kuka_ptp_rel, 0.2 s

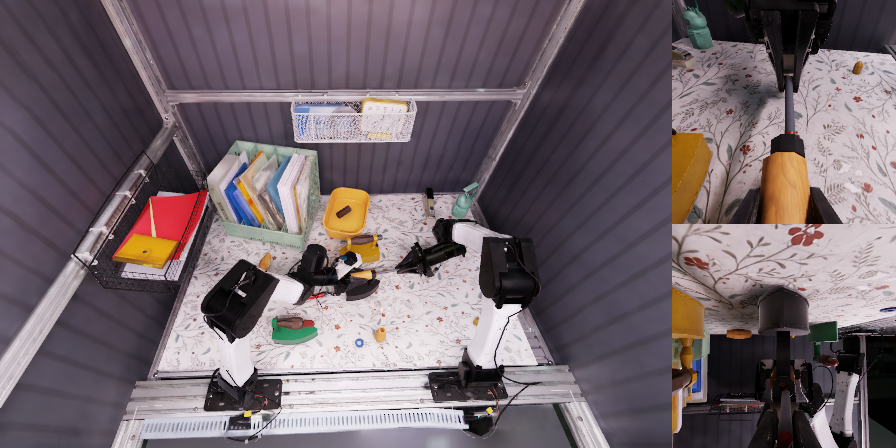R joints 0 114 76 -68 -59 71, 317 -163 105, -13 87 -48, -99 -15 1, 8. L joints -33 108 45 37 44 20, 302 -37 97, 15 -94 -31, -99 -16 1, 28. Camera -118 57 883, 63 -2 -78, -4 -100 0

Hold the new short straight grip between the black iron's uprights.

R: PTP_REL {A1 -0.06, A2 0.05, A3 0.19, A4 -0.46, A5 0.03, A6 -0.59}
R: GRIP(0.0)
L: GRIP(17.2)
